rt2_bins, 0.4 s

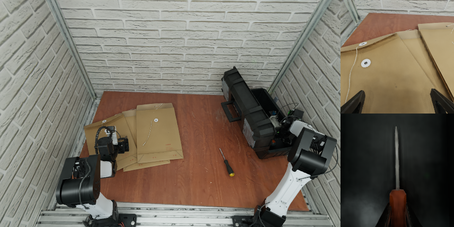R 440 -483 26, 44 10 -89, 18 -98 -2, 20. L 374 347 59, 89 7 -46, 7 -100 0, 94. Camera -120 70 889, 63 0 -78, 1 -100 1

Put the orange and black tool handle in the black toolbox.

0 128 127 127 128 127 128 255 128 128 128 128 128 128 0
